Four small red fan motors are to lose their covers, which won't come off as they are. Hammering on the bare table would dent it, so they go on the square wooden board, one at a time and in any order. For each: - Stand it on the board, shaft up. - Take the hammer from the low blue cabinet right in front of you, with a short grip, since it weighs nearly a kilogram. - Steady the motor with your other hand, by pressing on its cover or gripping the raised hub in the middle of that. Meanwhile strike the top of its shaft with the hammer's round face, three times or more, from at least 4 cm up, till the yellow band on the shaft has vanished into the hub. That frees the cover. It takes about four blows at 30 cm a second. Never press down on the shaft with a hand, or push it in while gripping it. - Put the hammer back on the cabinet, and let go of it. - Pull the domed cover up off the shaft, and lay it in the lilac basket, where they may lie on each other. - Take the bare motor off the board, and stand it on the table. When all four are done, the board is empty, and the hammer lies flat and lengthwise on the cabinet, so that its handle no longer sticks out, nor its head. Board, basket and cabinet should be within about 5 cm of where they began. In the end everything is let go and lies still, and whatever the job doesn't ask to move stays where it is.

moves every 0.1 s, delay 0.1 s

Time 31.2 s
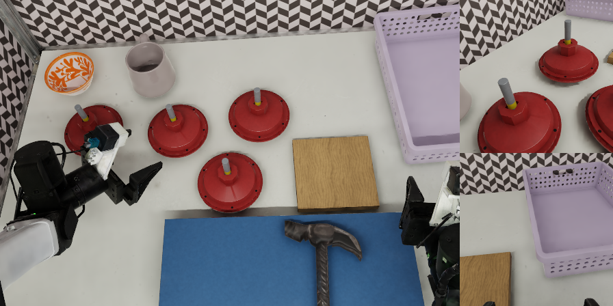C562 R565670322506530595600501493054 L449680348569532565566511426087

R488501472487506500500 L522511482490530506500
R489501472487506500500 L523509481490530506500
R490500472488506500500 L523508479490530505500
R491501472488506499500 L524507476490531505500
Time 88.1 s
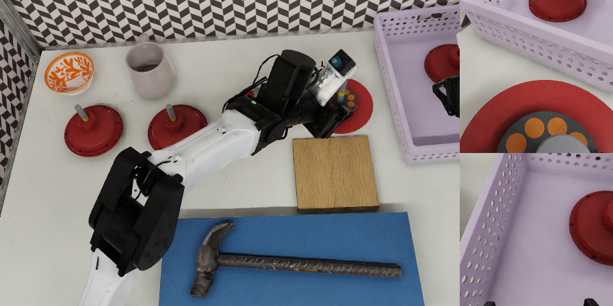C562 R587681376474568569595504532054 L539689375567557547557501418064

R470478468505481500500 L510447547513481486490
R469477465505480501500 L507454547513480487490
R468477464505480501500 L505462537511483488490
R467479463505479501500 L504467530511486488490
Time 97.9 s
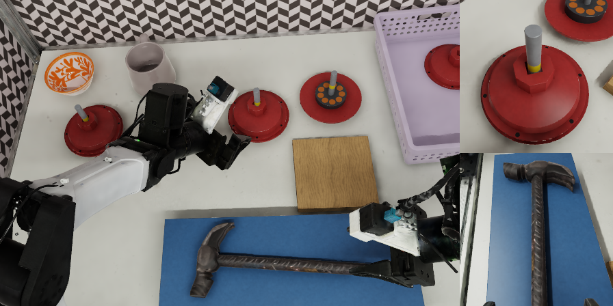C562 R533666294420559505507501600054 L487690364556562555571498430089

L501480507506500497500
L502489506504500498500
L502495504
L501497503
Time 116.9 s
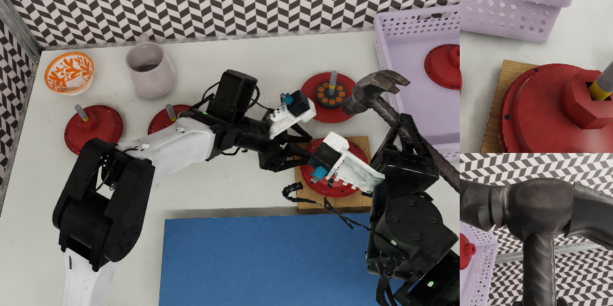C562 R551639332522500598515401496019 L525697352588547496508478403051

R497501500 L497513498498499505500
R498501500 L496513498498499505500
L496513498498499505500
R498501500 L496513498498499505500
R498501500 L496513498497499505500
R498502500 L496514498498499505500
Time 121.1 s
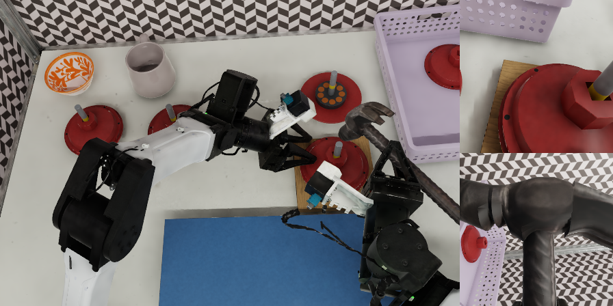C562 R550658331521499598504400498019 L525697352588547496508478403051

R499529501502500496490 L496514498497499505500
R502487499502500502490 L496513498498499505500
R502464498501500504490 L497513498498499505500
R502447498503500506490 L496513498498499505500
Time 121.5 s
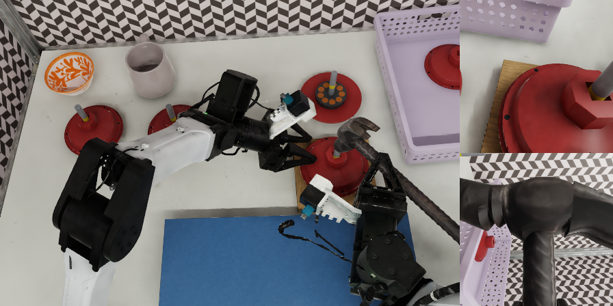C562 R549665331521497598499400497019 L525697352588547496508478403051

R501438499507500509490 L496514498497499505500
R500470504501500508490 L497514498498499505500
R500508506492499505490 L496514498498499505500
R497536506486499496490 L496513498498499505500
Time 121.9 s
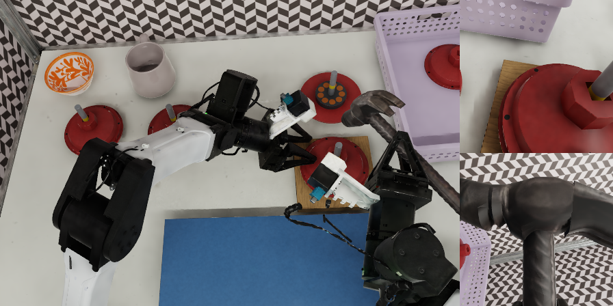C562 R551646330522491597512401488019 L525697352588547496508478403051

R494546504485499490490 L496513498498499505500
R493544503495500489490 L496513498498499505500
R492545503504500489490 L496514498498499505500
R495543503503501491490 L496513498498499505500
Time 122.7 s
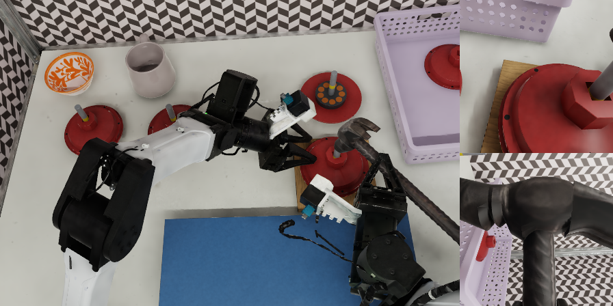C562 R550665331521497598499400497019 L525697352588547496508478403051

R501437499507500509490 L497514498497499505500
R497461502504500506490 L496513498498499505500
R495490504 L496513498498499505500
R494509505495500497490 L496513498498499505500
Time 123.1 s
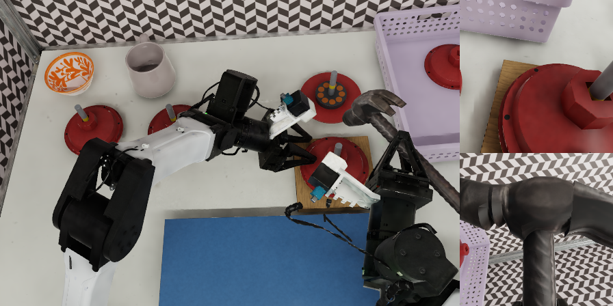C562 R551646330522490597510401487019 L525697352588547496508478403051

R494511505495500497490 L497513498498499505500
R495506504497499499490 L496514498498499505500
R495503504 L496513498498499505500
R496500503 L496514498497499505500
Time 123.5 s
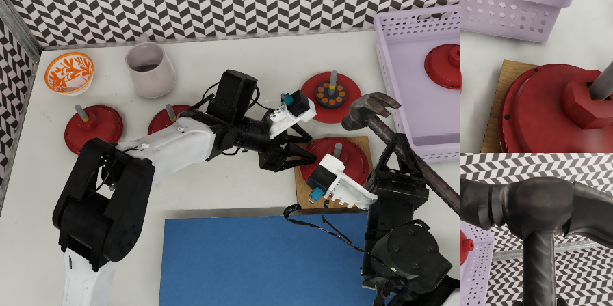C562 R551649330522494597507401492019 L525697352588547496508478403051

R496497502 L496513498497499505500
R498495501 L496513498498498505500
R499495500 L497513498498499505500
R499497500 L496514498498499505500
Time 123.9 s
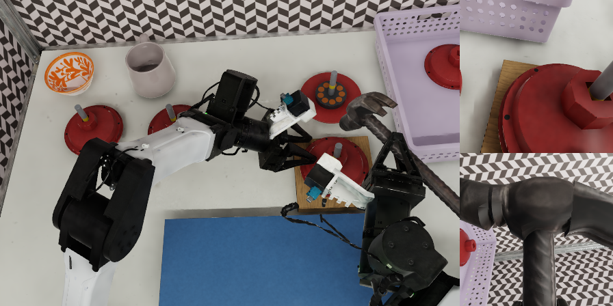C562 R550649331522494597507401493019 L525697352588547496508478403051

R499498500 L496513498498499505500
R500498500 L496513498498499505500
R499498500 L496513498497499505500
R499498500 L496513498497499505500
R500498500 L496513498498499505500
L497513498498499505500
L496513498498499505500
L496513498498499505500
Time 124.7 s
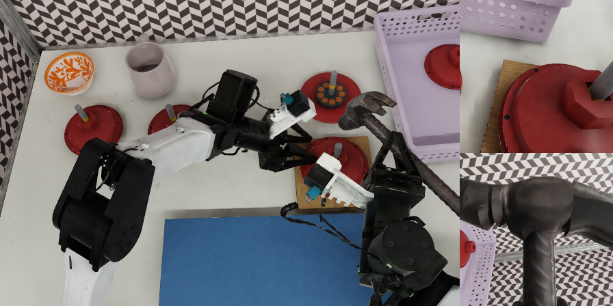C562 R550649331521494598507401493019 L525697352588547496508478403051

L497513498498499505500
L496513498498499505500
R492504494495499502490 L496513498498499505500
R484510488490498505490 L496513498498499505500
R477516482484496507490 L496513498498499505500
R479520479479496507490 L496513498498499505500
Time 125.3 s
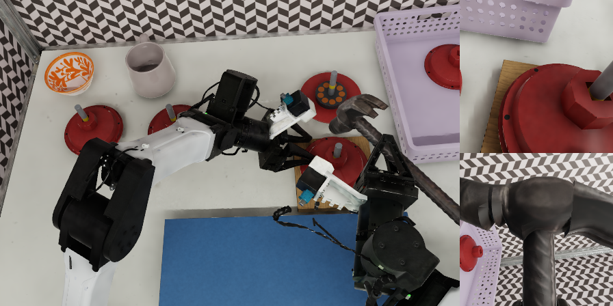C562 R545649329517499599511401497019 L525697352588547496508478403051

R484525480476497506490 L496514498497499505500
R488531480473497505490 L497513498497499505500
R490535480472496503490 L496513498498499505500
R491536480472495503490 L496513498498499505500
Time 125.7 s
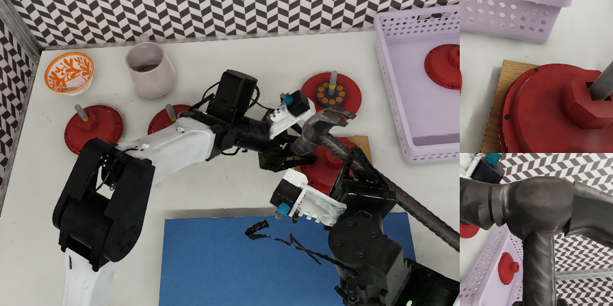C562 R534651325504518598523404517019 L525697352588547496508478403051

R492533480473494503490 L496513498498499505500
R493529481474494503490 L496513498497499505500
R491527482475494503490 L496513498498499505500
R490526483476494503490 L497513498498499505500
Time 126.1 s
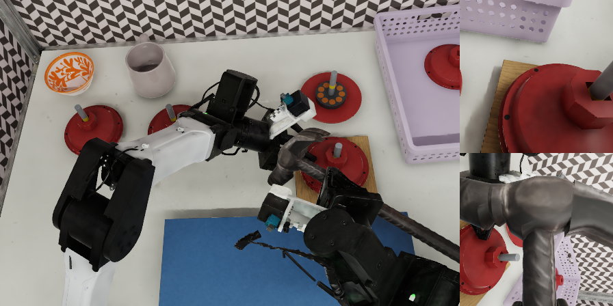C562 R526657319488543590528415544019 L525697352588547496508478403051

R489527484477494503490 L496513498498499505500
R490527484477493503490 L496513498497499505500
R490526484477493503490 L496513498497499505500
R489523485477493503490 L496514498498499505500
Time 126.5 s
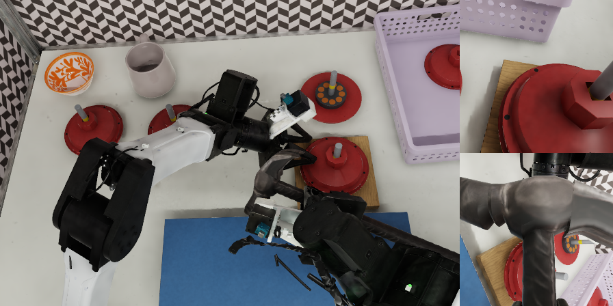C562 R517663314472561575527431567019 L525697352588547496508478403051

R489521486477493503490 L496514498498499505500
R487521485478493504490 L497513498497499505500
R487521483477492504490 L496513498498499505500
R486522481477491504490 L496513498498499505500
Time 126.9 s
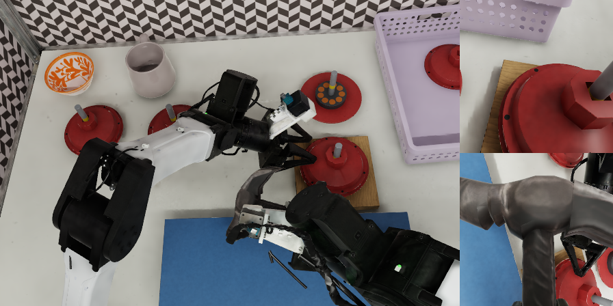C562 R510668309459572556524449583019 L525697352588547496508478403051

R485522479476491504490 L496513498498499505500
R484522478475490505490 L497514498497499505500
R482523476475490505490 L497513498498499505500
R481523474475490506490 L496514498497499505500
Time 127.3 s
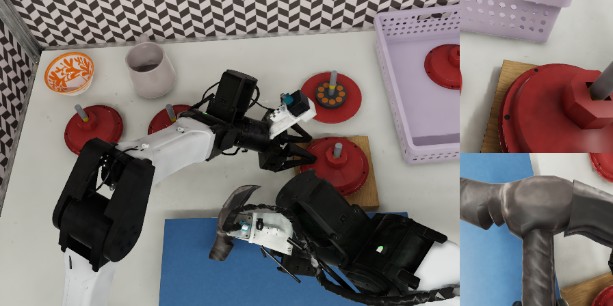C562 R503673304449578535517470594019 L525697352588547496508478403051

R481524474476490505490 L496513498498499505500
R480524476477491506490 L496513498498499505500
R482524482482493506490 L496514498497499505500
R486523487486495505490 L496513498498499505500
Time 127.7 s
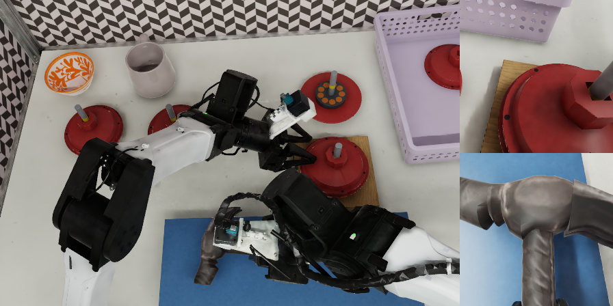C562 R496680298442580513509490599019 L525697352588547496508478403051

R491520490490497504490 L497513498498499505500
R497517490492498501490 L496513498498498505500
R503516489492499499490 L496514498497499505500
R508516487492499497490 L496514498497499505500
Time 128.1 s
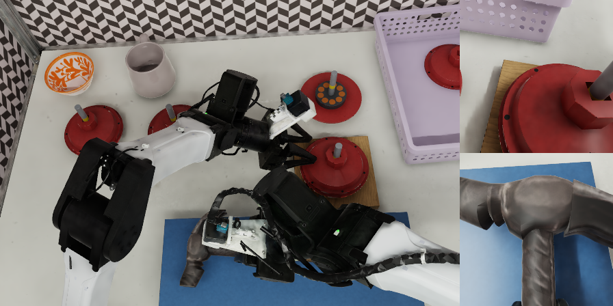C562 R491682299437577509507494600019 L525697352588547496508478403051

R510517486491499496490 L497513498498499505500
R510518486491499496490 L497513498498499505500
R510518486491499496490 L496514498497499505500
R510522487492499496490 L496513498497499505500
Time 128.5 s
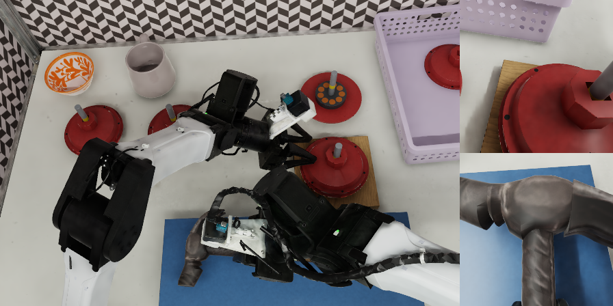C562 R491682298436576508507495600019 L525697352588547496508478403051

R509522490494499496490 L496513498498499505500
R506519494496499497490 L496513498498499505500
R503514498 L496513498498499505500
R501507499 L496513498498499505500
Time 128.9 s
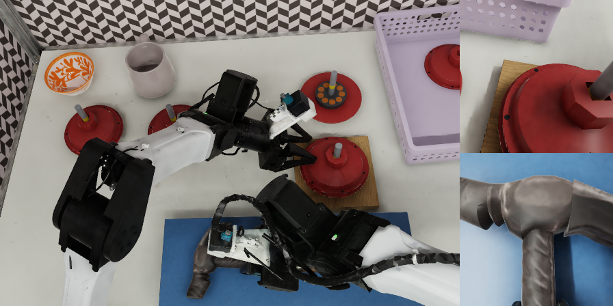C562 R493688295439579504506500600019 L525697352588547496508478403051

R501506500 L497513498498499505500
R501508500 L497513498498499505500
R502511499 L496513498498499505500
R502510499 L496513498497498505500
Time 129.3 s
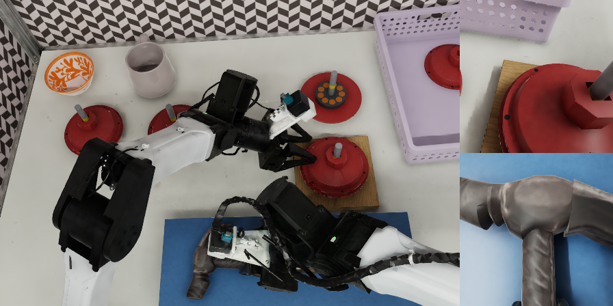C562 R493690296438579504506500600019 L525697352588547496508478403051

R503507499 L496513498498499505500
R502503499 L497514498498499505500
R503503499 L497513498497499505500
R503504499 L496513498497499505500
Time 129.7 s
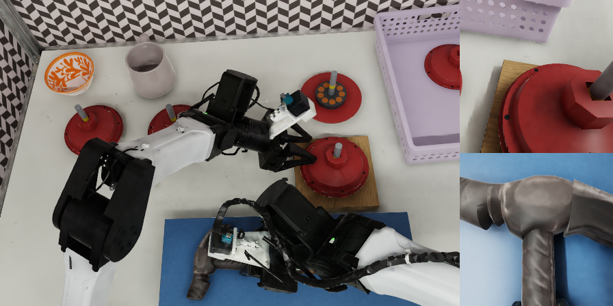C562 R493691296438578504506500600019 L525697352588547496508478403051

R503504499 L496513498498499505500
R503503499 L496514498498499505500
R502503499 L496513498497499505500
R502503499 L496513498498499505500
R502503499 L496513498498498505500
R502503498 L496513498498498505500
R502502499 L496513498497499505500
R502502499 L496514498497499505500
R502502499 L497513498498499505500
R502502499 L497513498498499505500
R502502499 L496514498497498505500
R501502499 L496513498498499505500
R501502499 L496513498498499505500
R502502499500500499540 L496514498497499505500
R501502499500500499540 L496513498497499505500
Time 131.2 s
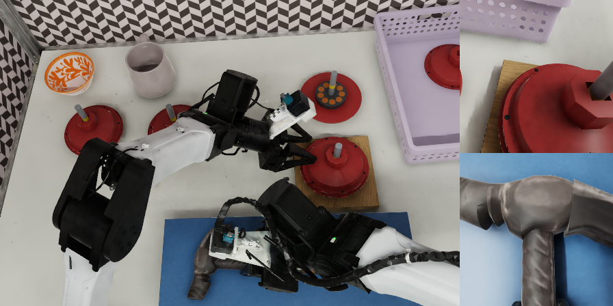C562 R493691296437578503506501600024 L525697352588547496508478403051

R503503498499501498532 L496513498497499505500
R508507496497502495500 L496513498498499505500
R509509496497502495500 L496513498498499505500
R509509496497502495500 L496513498497499505500
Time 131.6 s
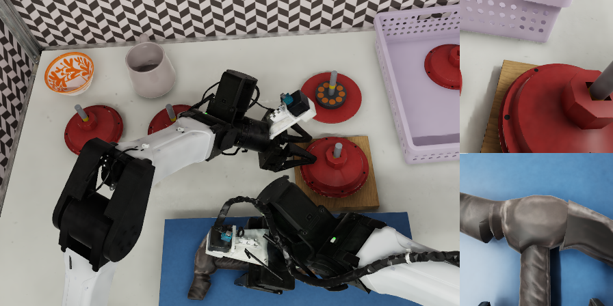C562 R491689296435576504505499600060 L525697352588547496508478403051

R508508497497502495500 L497513498497499505500
R507507498498502496500 L496513498498499505500
R505486499499502497500 L496502498498499505500
R503464501 L496490498497498505500
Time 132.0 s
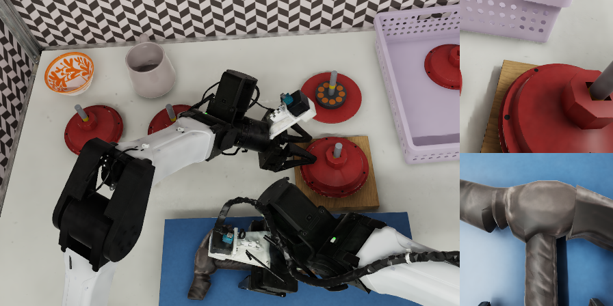C562 R493691295437578502505501600060 L525697352588547496508478403051

R508456507501505500500 L496478498498499505500
R514459511501508501500 L495467498500499504500
R525480513499512499500 L489458497504502504500
R530494516497515498500 L483449495508504503500
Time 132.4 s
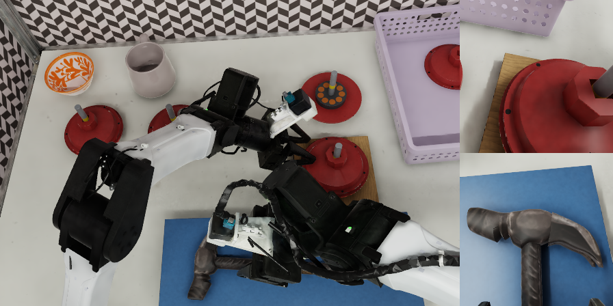C562 R494677298436576507509498600060 L524697352585552496511475404051

R530500518498517498500 L478441495512507501500
R531502518498519499500 L476434496516509499500
R531505518498520500500 L472432498519510497500
R531506520499522500500 L470435497519510497500
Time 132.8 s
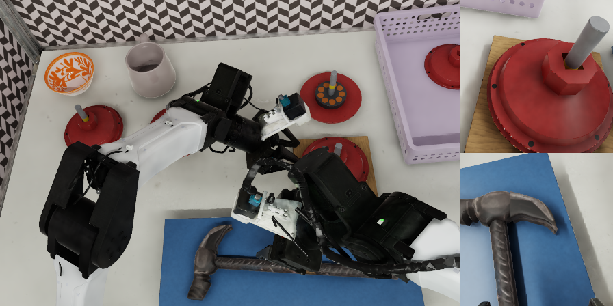C562 R503674304438576517525499597060 L518694349580559494507480402051

R530505521500523501500 L469440494518509497500
R528503523501524502500 L468445491515509497500
R528502525502524503500 L477453492512507496500
R528501526502525503500 L487461492508505495500
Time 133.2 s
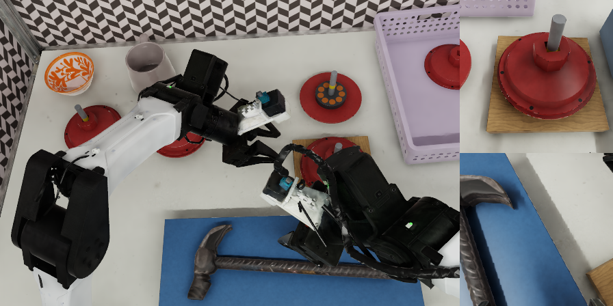C562 R513674309443577530546499589060 L508685349579562496501492400051

R528502526502525503500 L496466493506504495500
R528501526502525503500 L500466494505503494500
R528501526503524503500 L501464496505502494500
R529501527503524502500 L501463497505502493500
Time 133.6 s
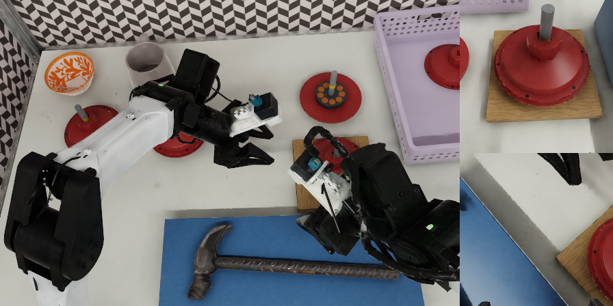C562 R522674315451575543565499576060 L506685347578563495498494400051

R529501526503523502500 L501465497505502494500
R530500526503523503500 L502471498504502494500
R521501519503516502500 L502482500502501496500
R519501517503514502500 L501492502
